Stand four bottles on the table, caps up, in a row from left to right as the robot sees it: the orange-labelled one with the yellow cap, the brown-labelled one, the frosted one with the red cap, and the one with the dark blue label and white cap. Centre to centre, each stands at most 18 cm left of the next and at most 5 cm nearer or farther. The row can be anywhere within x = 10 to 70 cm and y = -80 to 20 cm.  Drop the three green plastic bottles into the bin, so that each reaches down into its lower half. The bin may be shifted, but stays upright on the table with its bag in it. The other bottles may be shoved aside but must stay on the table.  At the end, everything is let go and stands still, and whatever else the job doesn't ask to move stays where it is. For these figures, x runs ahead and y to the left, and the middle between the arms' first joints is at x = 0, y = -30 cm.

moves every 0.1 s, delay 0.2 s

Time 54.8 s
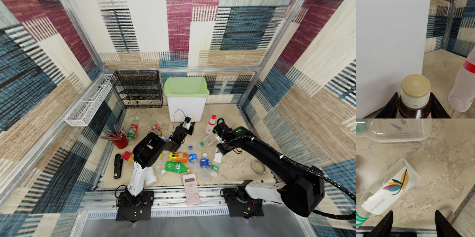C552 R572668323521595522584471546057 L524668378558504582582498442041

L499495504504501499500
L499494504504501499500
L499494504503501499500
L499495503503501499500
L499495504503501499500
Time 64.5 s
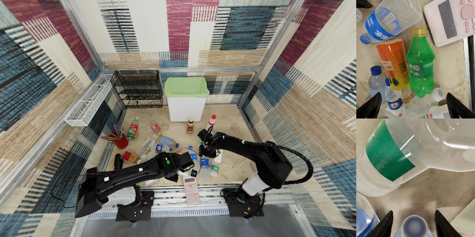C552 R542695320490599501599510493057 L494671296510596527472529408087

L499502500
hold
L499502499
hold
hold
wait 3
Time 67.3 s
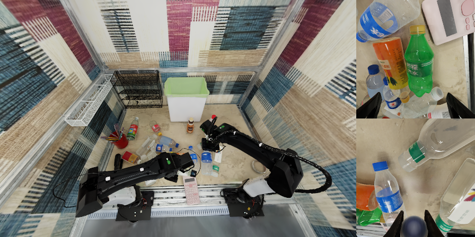C552 R542672322486599507599514493029 L494672296508596527473528408087

R532475531523499495490
R531477536525499496490
R529477539526499496490
R527476542527499496490
R526474543527498496490
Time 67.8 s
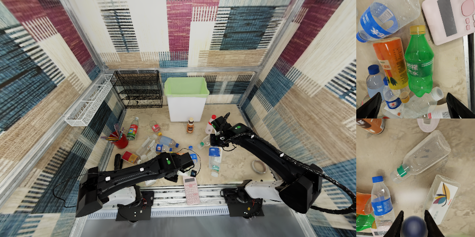C552 R554662330489595529599513495029 L494672296508596527473528408087

R526473544528498497490
R527471545528499497490
R526470545529499497490
R525468546530499497490
R525467545530498497490
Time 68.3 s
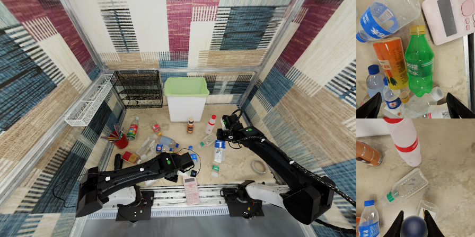C552 R565657342492585553599511498029 L494672296508596527473528408087

R526465546531498497490
R525463546532498497490
R523462546533497497490
R522461545534497497490
R523459545536497497490
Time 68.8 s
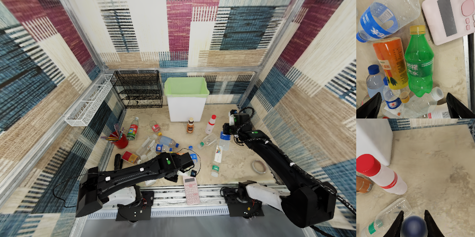C552 R577654356497568573600507498029 L494672296508596527473528408087

R523459545537497497490
R523462545538496497490
R523462543539496496490
R521464538540496496490
R518464534541496495490
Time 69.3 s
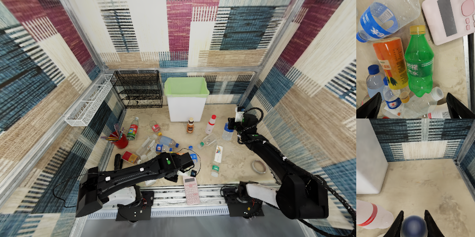C552 R588650369498543590600505499029 L494672296508596527473528408087

R510474524536496495490
R505484515531496496490
R500490507524497496490
R499491504520498497490
R500490503517499497490
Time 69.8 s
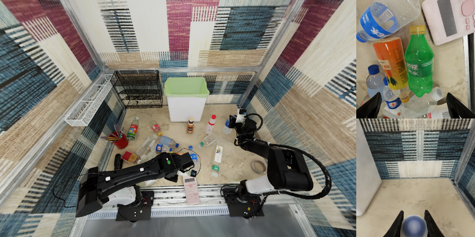C552 R595657379497518598600503502029 L494672296508596527473528408087

R500484502515499497490
R500487501513499498490
R500488501511499498490
R500493501509499498490
R501496500508500498490
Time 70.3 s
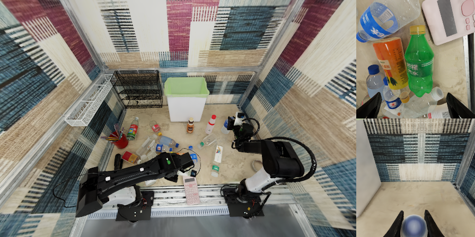C552 R595661380496509599600502504029 L494672296508596527473528408087

R501495500508500498490
R501498499507500499490
R501500499505500499490
R501503499504500499490
R501503499
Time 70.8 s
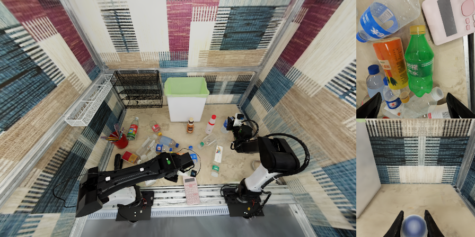C552 R594662381496505600600501504029 L494672296508596527473528408087

R501503499
R501503498
R501503498
R501503499
R501503499
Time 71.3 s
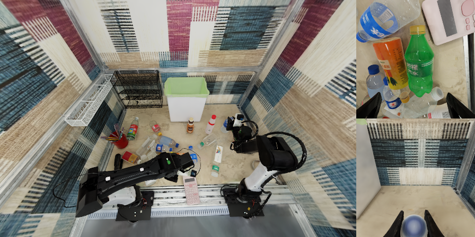C552 R594662381496502600600500504028 L494672296508596527473528408087

R501503499
R501503499
R501503499
R501503500
R501503500
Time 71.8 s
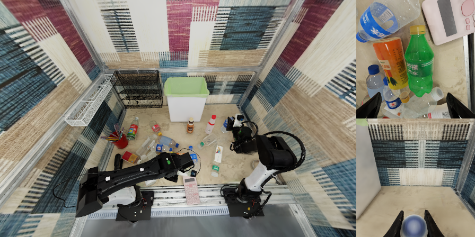C552 R594662380496501600600500504028 L494672296508596527473528408087

R501503500
R501503500
R501501500
R501500500
R501500500499500500534
R501500500499500500534
R500500500499500500528
R499494501
R498491501
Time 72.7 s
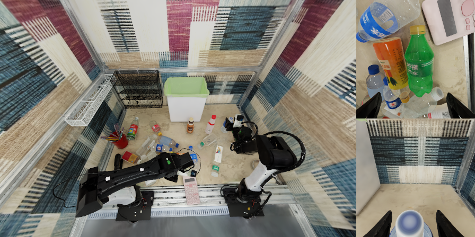C552 R595664380496503600600500504060 L494672296508596527473528408087

R498490501503500500500
R499490501503500500500
R500485487503500500500 L500513502499497500494
R501480474503500500500 L500526503499494500494
R497477462502499499500 L500537505499492500492
R495476460500497499500 L502540508500491500495
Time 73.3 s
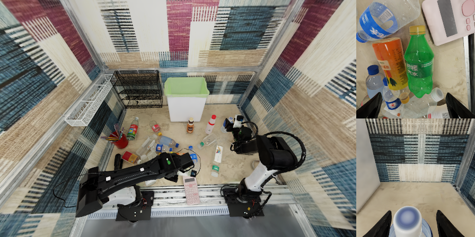C552 R595664378496505600600500504061 L494674296508596527473528408084

R485485464496494497529 L505535511501493498500
R475495467491491496529 L507531514502495496500
R469506473488489496515 L507523514502496496500
R466514478487489496500 L507517512502498496500
R469519483487490497500 L507512510502499497500
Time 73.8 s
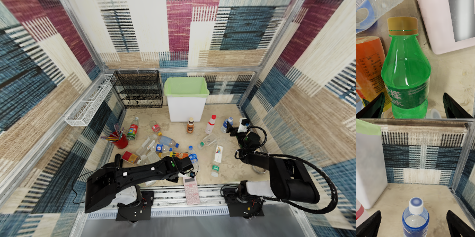C552 R592653363493503600600497507089 L492689297503597526478526406078

R479519488489493498500 L504507507
R484515490491495498500 L503506506
R485511491493496498500 L501505505
R483507491494495498500 L499506504
R486505492496496498500 L498505504
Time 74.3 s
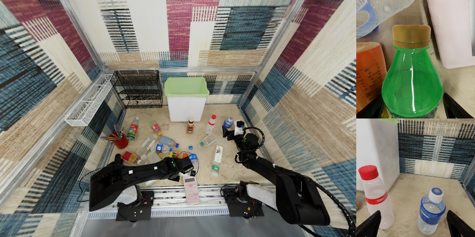C552 R583656358483514598598495517090 L495693299507596527480528406078

R489504493496497499500 L498505504
R489504494497497499500 L498505504
R489503494497498499500 L498505504
R490501494498498499500 L498505504
R494500495 L498504504
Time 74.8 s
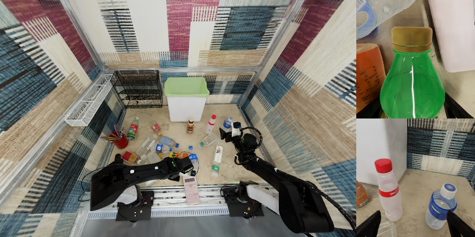C552 R578658356478519596597495523090 L495694299507596528480528406078

R497499497 L498503503
R499500498 L498503503
L497503503
R499499499 L498503502
R499499499 L498501501
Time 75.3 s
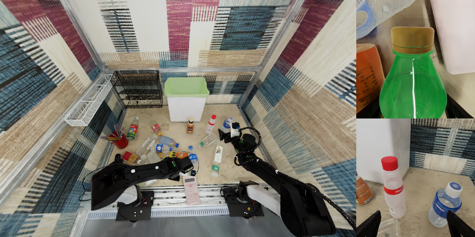C552 R576658355477521595597495525090 L495695300507596528480528406078

R499499499
hold
hold
hold
hold
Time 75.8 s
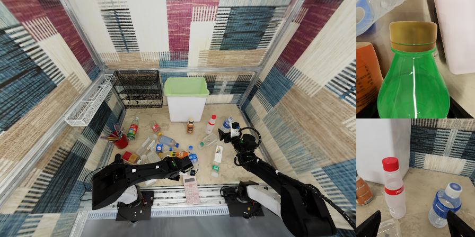C552 R576657355477520595597494524090 L494695300506596527480528406078

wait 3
L500500500500500500494
L500500500500500500494
L500500500500500500489
L500500500500500500489
L500500500500500500489
L500500500500500500489
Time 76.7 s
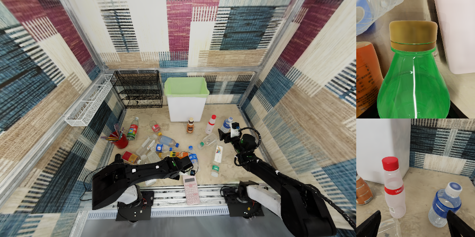C552 R576658354477521595597494524090 L494695300506596528480528406066

L500500500500500500489
L500500500499500500489
L500500500499500500489
L500500500500500500494
L501500499500500500494
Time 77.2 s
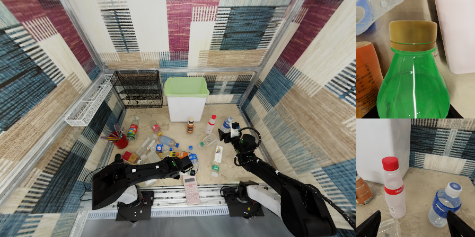C552 R576658354477521595597494524090 L494695300506596528480528406061

R491501496498497499500 L500485496500500500494
R482502493496495498500 L500471492499500500504
R476502490495494498500 L500457490
R483501493496496498500 L502460492
R485501494495497498500 L501459490
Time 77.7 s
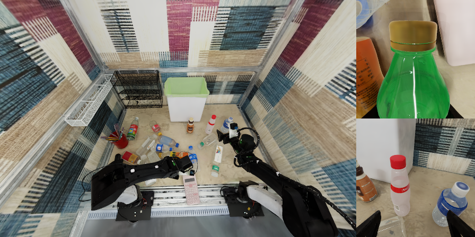C552 R572658353473523594596494529090 L493692299504596527480527406061

R484501494495497497500 L496460487
R479498493495495497500 L497453485
R485494497497497498500 L498461489
R484492496497497498500 L497461499502495495500
R480493494496496498500 L496462509503492491500
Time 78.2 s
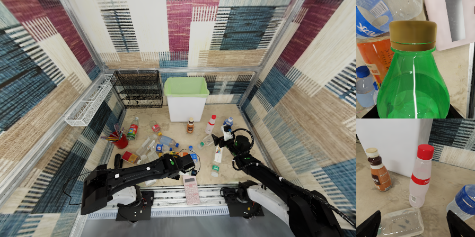C552 R563661348466531589593494537090 L494677296506596527480527406061

R477493493496495498500 L498459514504491488500
R474493492495494497500 L503455522506490484500
R472495490493494497500 L505456525506490484500
R478494492495496498500 L505466520504493487500
R477495491494496498500 L506467521504494487500
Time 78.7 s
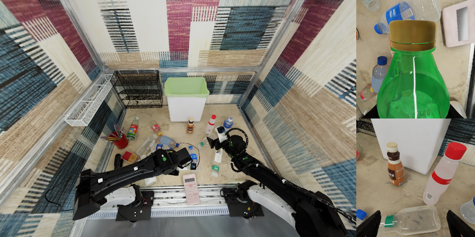C552 R553662343459538583588493547090 L493664301514594532491533406061

R474497489492495497500 L508465523504494485500
R466496486491493497500 L510459530506494483500
R463497485490493497500 L512455534507494481500
R478500491492497497500 L513454535508494481500
R492500498495500498500 L514455535508495481500
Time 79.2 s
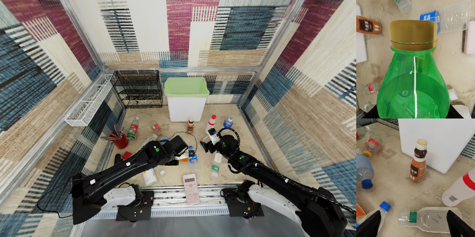C552 R540662337451547573581493558090 L493655311520590538507537407061

R502499504497503500500 L515456535508495481500
R502495505499503501500 L515459536507495482500
R501493506500503502500 L516460538507496482500
R500493507500503502500 L516460539508496482500
R500493506 L516458539508496481500
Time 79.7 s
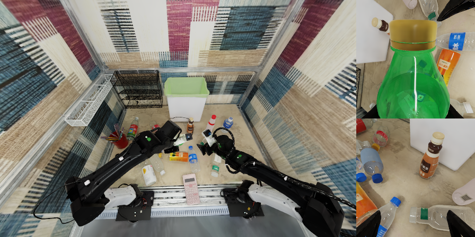C552 R536663334450553569579494562090 L493642325531583547524541412061

R500495504 L516457539509496481500
R500497502 L515455539509496481500
L515455540509495481500
L514455540509495480500
L514455540509495480500
